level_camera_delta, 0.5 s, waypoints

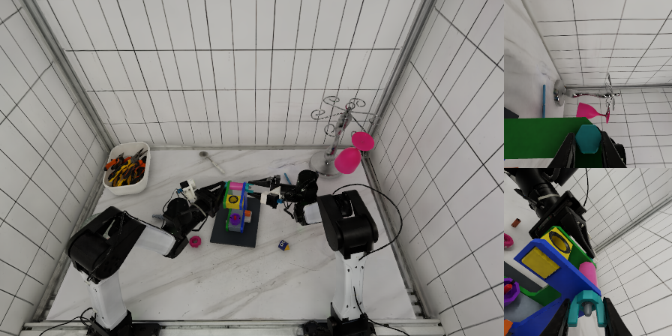R -6 723 527, -99 -2 15, 11 -77 63, 33. L -106 724 533, 60 -1 80, 1 -100 -2, 23. Camera 893, -1 76 65, 100 1 0

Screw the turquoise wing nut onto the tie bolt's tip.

R500499501468500505467 L516496491501508499477
